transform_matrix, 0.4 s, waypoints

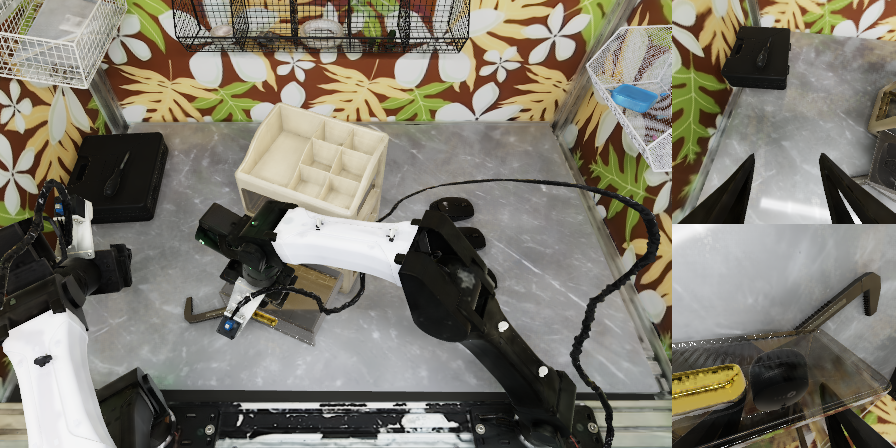R 235 157 51, 20 19 -96, 37 89 26, 72. L 230 392 159, 75 11 -65, 14 -99 0, 67. Camera -149 17 761, 60 0 -80, 0 -100 0
right matrix: -0.904 0.374 0.204 0.235 0.412 0.891 0.190 0.157 -0.111 0.256 -0.960 0.051; gripper: 0.072
left matrix: 0.647 0.137 0.750 0.230 0.087 -0.991 0.106 0.392 0.758 -0.003 -0.653 0.159; gripper: 0.067

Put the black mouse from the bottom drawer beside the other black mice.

right matrix: -0.902 0.380 0.205 0.237 0.416 0.893 0.174 0.154 -0.116 0.242 -0.963 0.039; gripper: 0.073
left matrix: 0.644 0.141 0.752 0.230 0.092 -0.990 0.107 0.392 0.759 0.000 -0.651 0.159; gripper: 0.068
